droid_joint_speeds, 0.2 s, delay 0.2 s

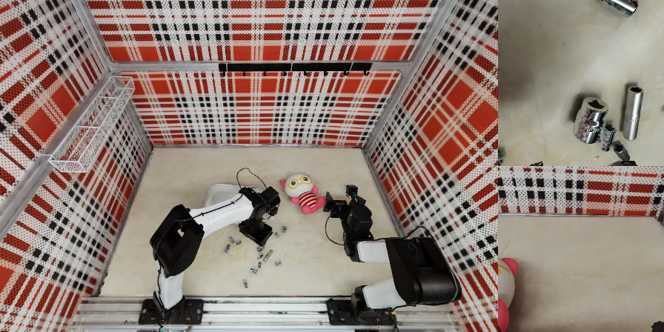R joints 3 85 16 57 5 -1, 379 -305 116, 97 -6 -22, -5 -100 4, 87. L joints -48 109 81 -61 9 -8, 217 22 64, -11 -12 -99, -64 -76 16, 43. Camera -114 51 886, 64 0 -77, 0 -100 0

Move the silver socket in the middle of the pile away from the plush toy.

[0.00, 0.00, 0.00, 0.00, 0.00, 0.00, 0.00, -0.02, 0.03, -0.14, 0.22, 0.01, -0.03, 0.50]
